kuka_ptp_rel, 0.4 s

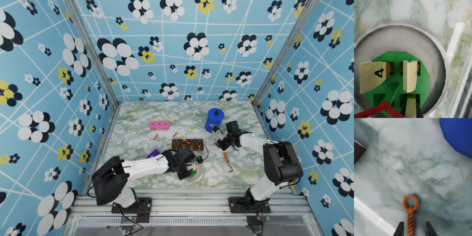R joints 10 97 51 -22 -12 -26, 347 -208 30, 34 27 -90, 62 -78 0, 23. L joints -59 87 51 -31 5 12, 158 11 68, 12 -38 -92, -95 -30 0, 8. Camera -116 65 884, 62 0 -78, 0 -100 -1

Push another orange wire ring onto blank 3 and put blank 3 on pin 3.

R: PTP_REL {A1 0.09, A2 -0.19, A3 -0.34, A4 0.50, A5 0.07, A6 0.06}
R: GRIP(24.0)
L: GRIP(0.0)
